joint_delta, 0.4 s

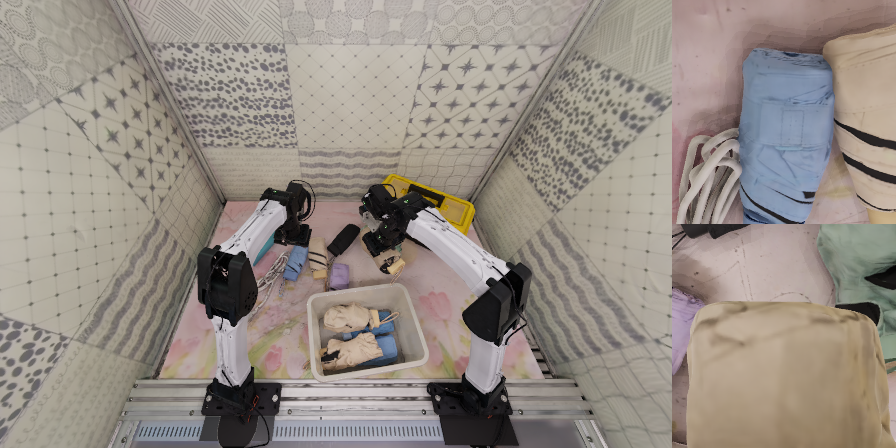R joints 35 114 114 -75 6 4, 369 -74 183, 25 7 -97, 48 -88 6, 53. L joints -17 120 110 -72 -4 -8, 422 194 121, 14 0 -99, -14 -99 -2, 65. Camera -44 59 800, 63 0 -77, 0 -100 1

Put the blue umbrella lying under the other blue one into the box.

R636358369488420263459 L515634566549521551499
